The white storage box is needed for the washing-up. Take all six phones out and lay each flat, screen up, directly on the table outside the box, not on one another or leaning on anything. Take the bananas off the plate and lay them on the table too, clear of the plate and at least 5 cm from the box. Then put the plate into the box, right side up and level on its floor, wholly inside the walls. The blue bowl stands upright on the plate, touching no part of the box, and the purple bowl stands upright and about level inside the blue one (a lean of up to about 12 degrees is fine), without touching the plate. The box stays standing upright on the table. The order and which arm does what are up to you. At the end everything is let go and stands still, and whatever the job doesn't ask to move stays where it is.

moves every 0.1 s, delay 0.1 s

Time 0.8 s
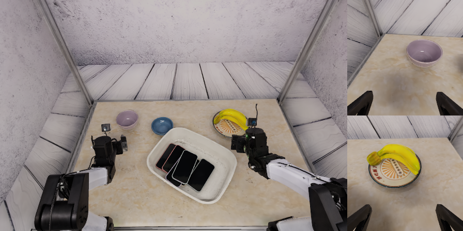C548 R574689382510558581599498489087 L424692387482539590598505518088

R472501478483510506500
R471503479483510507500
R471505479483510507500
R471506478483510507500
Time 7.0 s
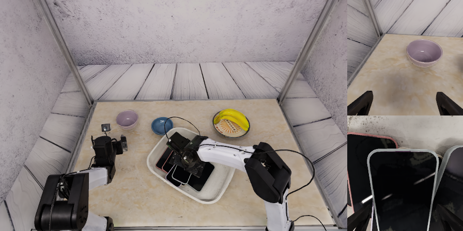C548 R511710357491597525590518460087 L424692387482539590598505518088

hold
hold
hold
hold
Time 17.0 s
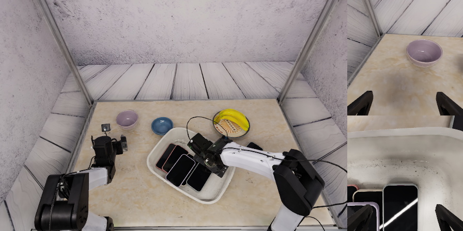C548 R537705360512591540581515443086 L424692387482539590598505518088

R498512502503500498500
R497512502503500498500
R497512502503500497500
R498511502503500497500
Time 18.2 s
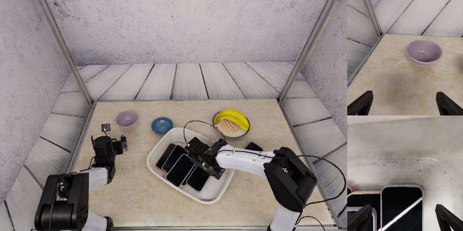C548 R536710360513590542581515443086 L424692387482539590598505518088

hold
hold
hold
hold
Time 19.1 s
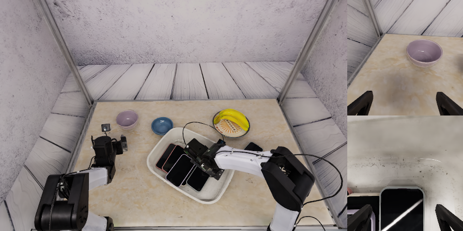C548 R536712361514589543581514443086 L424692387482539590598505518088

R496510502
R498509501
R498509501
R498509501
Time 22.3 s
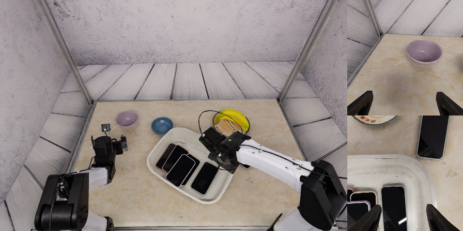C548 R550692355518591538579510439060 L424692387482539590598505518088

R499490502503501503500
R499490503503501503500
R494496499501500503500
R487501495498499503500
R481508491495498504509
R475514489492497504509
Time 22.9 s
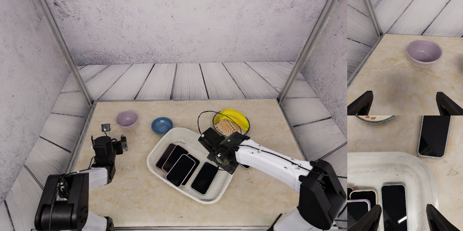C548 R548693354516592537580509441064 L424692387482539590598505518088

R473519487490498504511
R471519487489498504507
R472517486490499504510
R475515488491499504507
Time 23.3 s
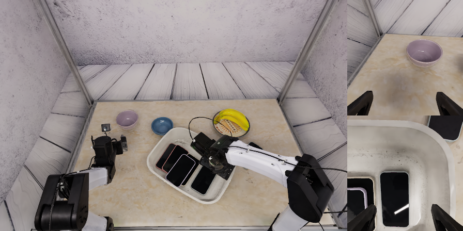C548 R540700350514595527583504444078 L424692387482539590598505518088

R480512489492500503500
R486507493494501502500
R488505495495501502506
R489504495496501502506
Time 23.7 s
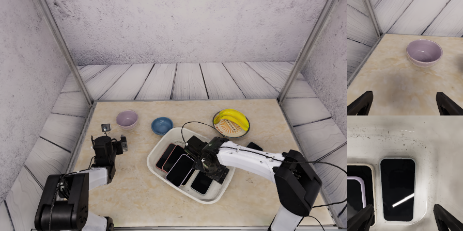C548 R535704347511597520584502445085 L424692387482539590598505518088

R490504494496500501500
R491505494496500501500
R491504494496501501500
R491504495496501501500
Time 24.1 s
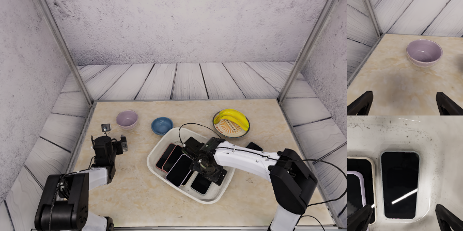C548 R533705346511598517584500446086 L424692387482539590598505518088

R491504495496501501500
R493503496497501501500
R496501497
R497499498
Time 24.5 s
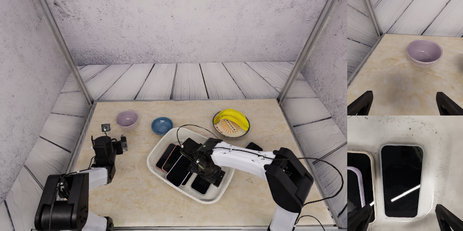C548 R531707345510598515585499447086 L424692387482539590598505518088

R497499499
R497499499
R498499499
hold
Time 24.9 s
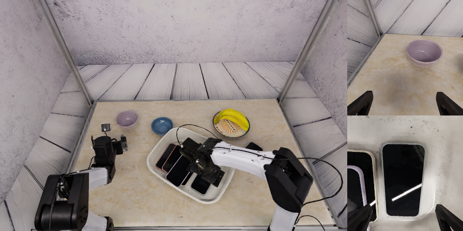C548 R530706345509599514584500446086 L424692387482539590598505518088

hold
hold
hold
hold
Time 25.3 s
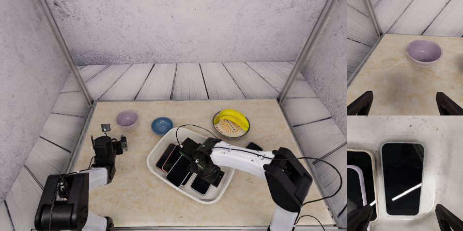C548 R531707344510599514584499446086 L424692387482539590598505518088

hold
R499507500
R499514500499500499500
R498520500
R498522501499500499500
R499520500
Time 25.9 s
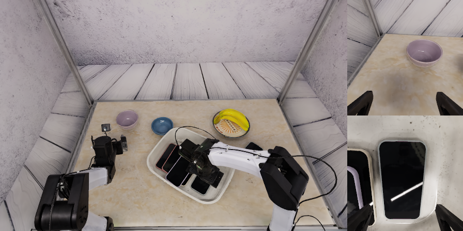C548 R530710344511599512584497446086 L424692387482539590598505518088

R499515500
R500513500
R500513500
R501514499
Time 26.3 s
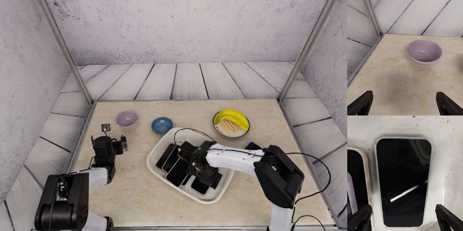C548 R530714345511599512584497446086 L424692387482539590598505518088

R501515499
R501515499
R501512500
R501509499
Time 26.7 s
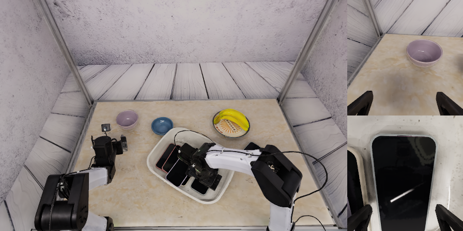C548 R530717344511599512584497446086 L424692387482539590598505518088

R501506499
R502505499
R502505498
R502505498
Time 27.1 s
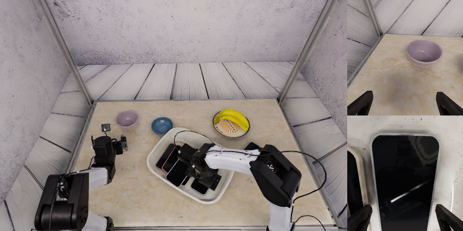C548 R530717345511599512584497446086 L424692387482539590598505518088

R502504499
R501502500
hold
hold
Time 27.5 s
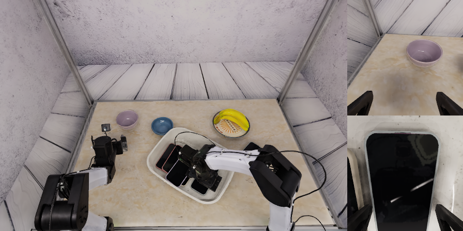C548 R530718344511599512584497446086 L424692387482539590598505518088

hold
hold
R501500500499500499473
R501500500499500499473
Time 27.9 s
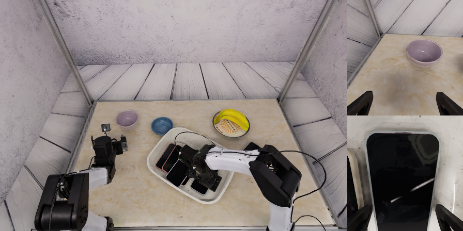C548 R530718344511599513584498446074 L424692387482539590598505518088

R501500500499500499486
R501500500499500499486
R501500500499499499486
R499490500500499500490
R498480501501500501490
R499467501
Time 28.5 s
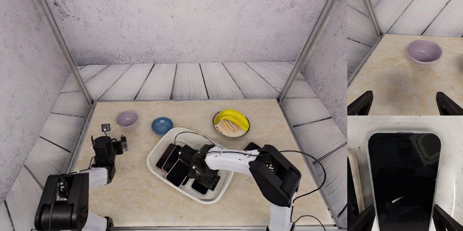C548 R530718344512599511584496446075 L424692387482539590598505518088

R499456503503501503490
R502447502504501504490
R505442500505502505490
R511442496505503504490
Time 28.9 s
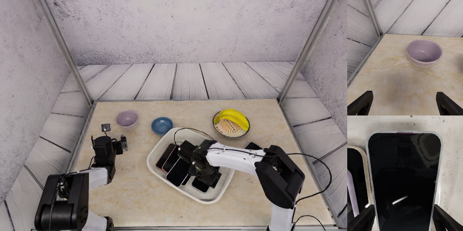C548 R530708344511599511584497446075 L424692387482539590598505518088

R515446493504504504490
R523453489504505503490
R528457487504505503490
R534465485504506503490
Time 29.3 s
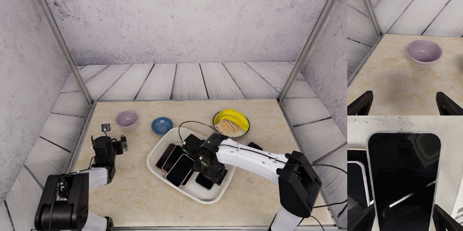C548 R536693340508599514582501443075 L424692387482539590598505518088

R539474482504506503490
R542485480503506502490
R541490480503505502490
R539495482504505502490
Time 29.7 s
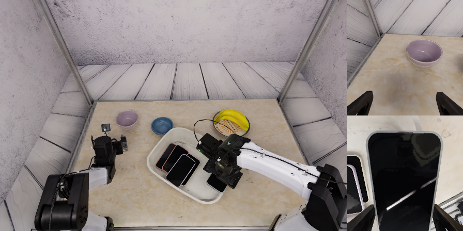C548 R547690334508599514579502439075 L424692387482539590598505518088

R537498483505505503490
R536503485505504503490
R535506486505504503490
R532512489505503502490
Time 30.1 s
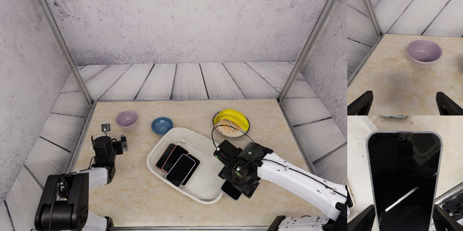C548 R562692327509599514574503433075 L424692387482539590598505518088

R529516492505502502490
R525521496506502502490
R521524499506502503490
R515526503506501503490
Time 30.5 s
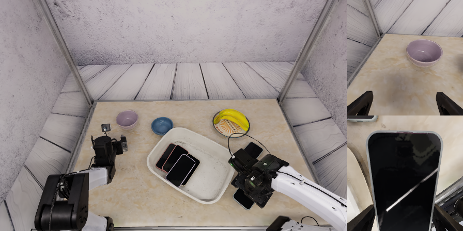C548 R572701322511599512571501429075 L424692387482539590598505518088

R511527506506500503490
R505525510507499503490
R501522512507499504490
R497518514507498504490
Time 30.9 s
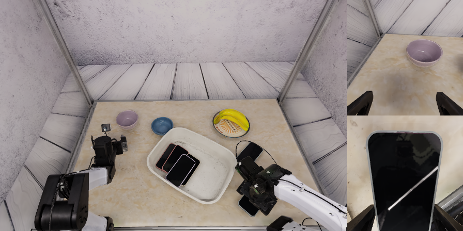C548 R576710320511599510570500428075 L424692387482539590598505518088

R496515514506498503490
R496511512505498502490
R496509511505499502490
R496507511505499502490
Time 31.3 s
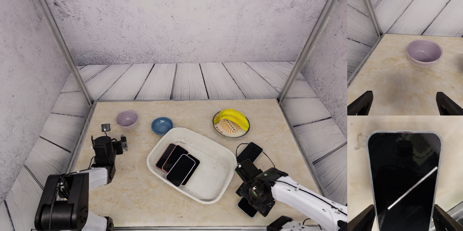C548 R576714321511599510570500429075 L424692387482539590598505518088

R497506510504499502490
R498505507503499502490
R499504504502500501490
R500505502501499500490
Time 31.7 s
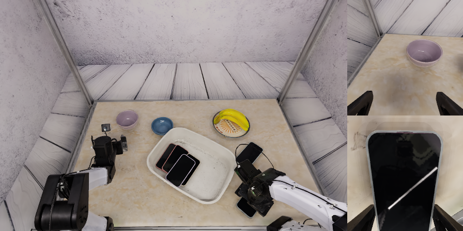C548 R576717321511599509570499429075 L424692387482539590598505518088

R501504501
R500503502
R499501504503499501490
R498499506504500501490
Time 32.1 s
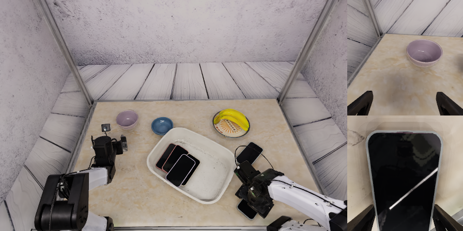C548 R577718320512599507570496429075 L424692387482539590598505518088

R498499506504500501490
R498499506504500502490
R499499507504500502490
R499499505503500501490
R499499504
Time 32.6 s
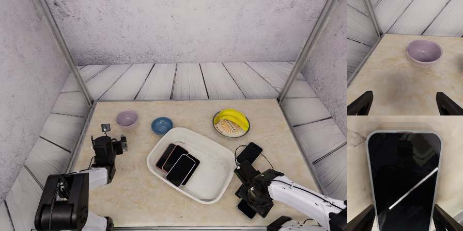C548 R576718321511599508570498429075 L424692387482539590598505518088

R499499503
R500499502
hold
hold
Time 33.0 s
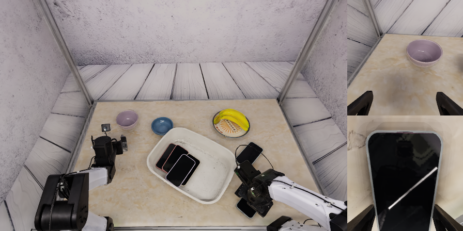C548 R576718321511599510570499429075 L424692387482539590598505518088

hold
hold
R501500500500500500514
R501500500500500500513
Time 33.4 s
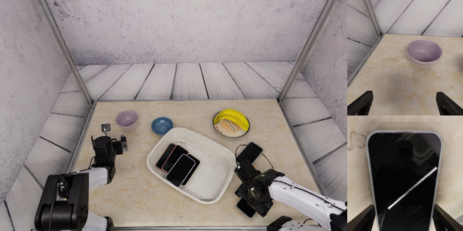C548 R576718321511599510570500429076 L424692387482539590598505518088

R501500500500500500511
hold
hold
hold
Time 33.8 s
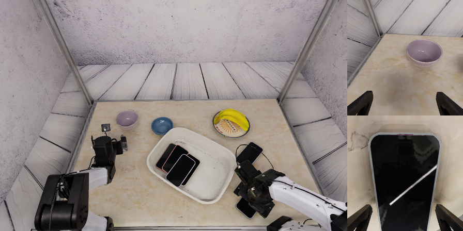C548 R576718321510599510570500429086 L425692387482539590598505518088

R500491500 L509500496499500500500
R500481500500499500500 L519500493497501500500
R503471509501496499500 L530499488494502500500
R505465517501494498500 L534496484492503500500
R508467523501489497500 L534495483489503501500
R510471525500485495500 L532496483486504502500
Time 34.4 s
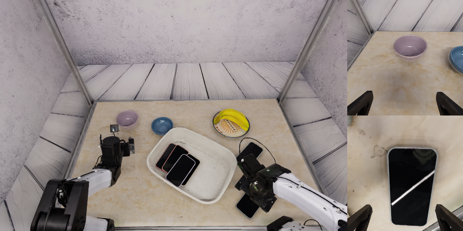C548 R577707328510598515573503432086 L439691383490546588599506508088

R511476528500480494500 L532497483484505503500
R511478531501476494500 L532499481483506504500
R510480534503473495500 L533502478482507505500
R508481537504472495500 L532503477482508505500
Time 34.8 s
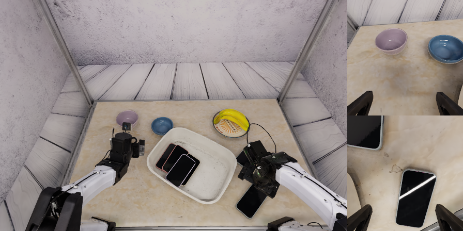C548 R581701336511598518583501445086 L451690380497557582600509498088

R506482541505471496500 L531502476483508506500
R504482545506471497500 L531501476484508506500
R503483547507471498500 L531501475484508507500
R501484548507471500500 L531503476484508507500
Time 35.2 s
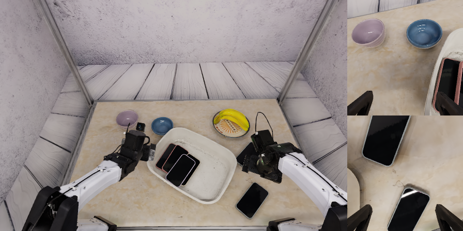C548 R586697347511596524594497466086 L464689373504568573598512483088

R500485549508470501500 L530507476483508508500
R499486550508470502500 L529510475483507509500
R497487552509470502500 L529511475484508510500
R496487553510470503500 L529510476485508511500
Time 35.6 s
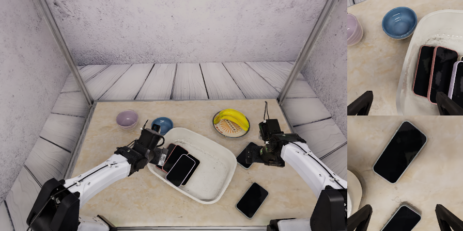C548 R589694360506595529599497490086 L477690367509578562594514469088

R496488553510470504500 L528512477485508511500
R496488552510470504500 L528512478485508512500
R496488553511470505500 L527515478485508512500
R495488552511470505500 L527516478485508512500
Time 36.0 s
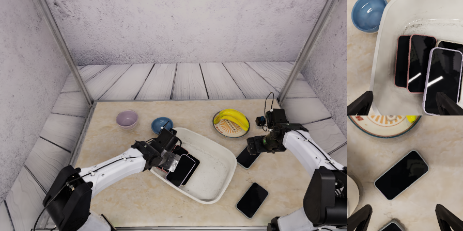C548 R592692374497594535599498515086 L490694362507587549588518456088

R495488552510471506500 L526520478487506511500
R494489549510473506500 L524521480488505510500
R492491537508479506500 L515517484491503508500
R491493529506483505500 L508517490493500506500
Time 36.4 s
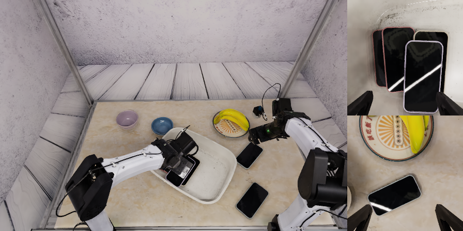C548 R594691388486591539593499536086 L500700357503592539582520446088

R491493526505486505500 L504516494495499504500
R493494526504489505500 L505516495496499504500
R494496521503491506500 L506515496497500503500
R493498516502493506500 L507511497498500502500
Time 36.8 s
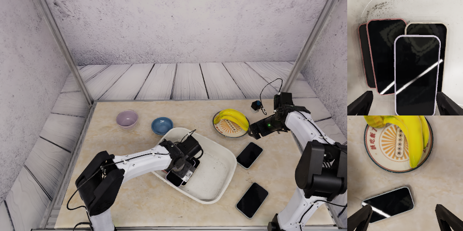C548 R594689395482589541589497545086 L501706355499593536581522445088

R492499513501494506500 L505505499
R492500513501494505500 L503502500
R492501514501495505500
R493502513501496505500
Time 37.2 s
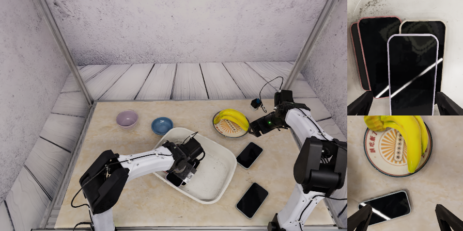C548 R594690397480589541587498548086 L502707355499593535581522445088

R493502512501496505500
R493500510501497505500
R493499508501497505500
R492499506501497505500 L498501497
